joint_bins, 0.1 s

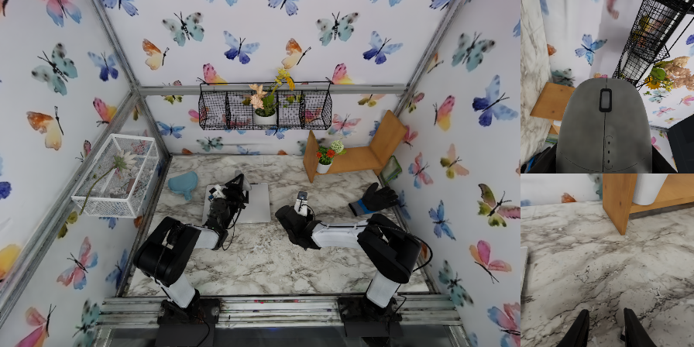R joints 49 102 49 5 53 39, 354 -104 91, 86 -23 -46, -25 -97 3, 32. L joints -24 96 30 69 -1 -105, 408 126 203, 92 -39 5, 5 25 97, 62. Camera -119 65 884, 64 -1 -77, -1 -100 0

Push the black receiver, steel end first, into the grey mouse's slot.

129 140 143 96 130 160 88 128 128 128 128 128 128 141
